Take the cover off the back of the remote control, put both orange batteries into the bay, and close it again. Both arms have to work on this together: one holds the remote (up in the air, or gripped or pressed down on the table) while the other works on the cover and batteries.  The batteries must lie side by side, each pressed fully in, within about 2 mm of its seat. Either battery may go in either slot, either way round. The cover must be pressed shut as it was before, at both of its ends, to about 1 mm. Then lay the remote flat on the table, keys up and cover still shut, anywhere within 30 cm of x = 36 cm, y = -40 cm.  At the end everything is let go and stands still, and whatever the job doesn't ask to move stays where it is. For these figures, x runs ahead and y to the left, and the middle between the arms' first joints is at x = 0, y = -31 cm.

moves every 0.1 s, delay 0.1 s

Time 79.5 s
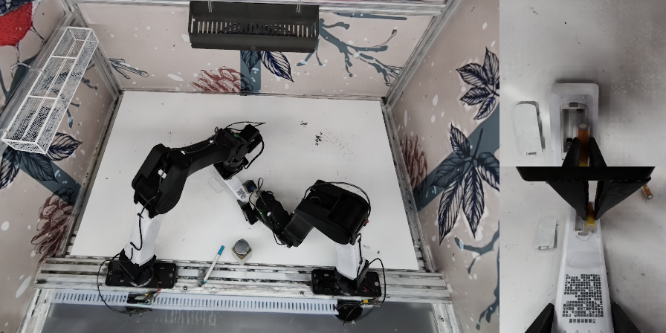C561 R499736350446550568579500562049 L485729371486597522578497562009

R521536484490499485490 L497492499
R521536484490499485490 L497492499
R521536484490499485490 L497492499
R521536484490499485490 L497492499
R521536484490499485490 L497492499
R521536484490499485490 L497493499
R521536484490499485490 L497497499
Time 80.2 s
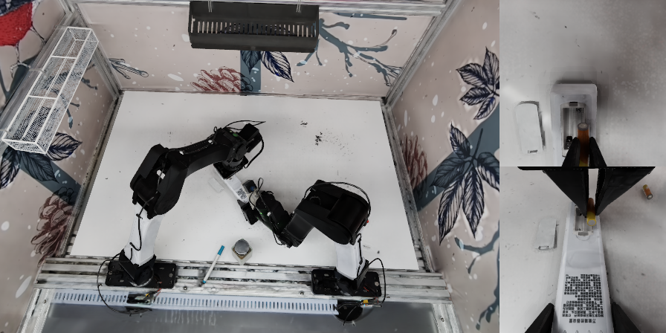C561 R499736350446550568579500562049 L485728372486596523578496562010

R521536484490499485490 L497500498
R521536484490499485490 L498502498
R521536484490499485490 L498502498
R521536484490499485490 L499502499
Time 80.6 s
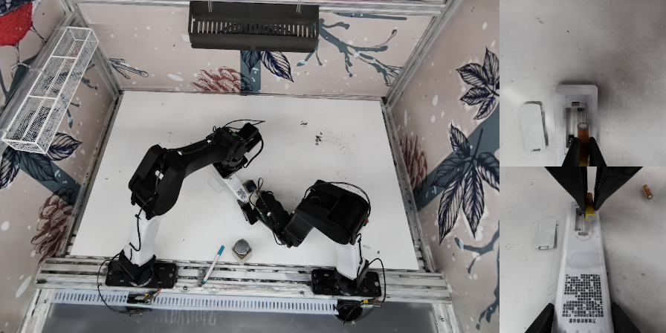C561 R499736350446550568579500562049 L484727372485596524578496562010

R521536484490499485490 L499502499
R521536484490499485490 L499505498499500501500
R521536484490499485490 L499508498498500502500
R521536484490499485490 L499507498
R521536484490499485490 L499510498
R521536484490499485490 L499513498497499502500
R521536484490499485490 L499513498497499502500
R521536484490499485490 L499515498496500502500
R521536484490499485490 L498518497496500503500
R521536484490499485490 L499518497496500503500
